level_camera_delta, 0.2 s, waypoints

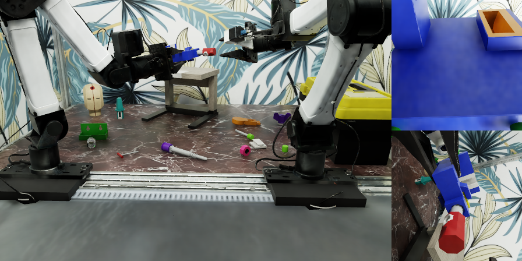R 83 68 940, -88 18 44, -3 -94 33, 41. L -44 95 955, 66 -12 74, -19 -98 1, 26. Camera 354, 0 32 95, 100 0 0

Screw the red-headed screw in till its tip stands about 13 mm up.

R488501508511503506501 L500500500500500500474
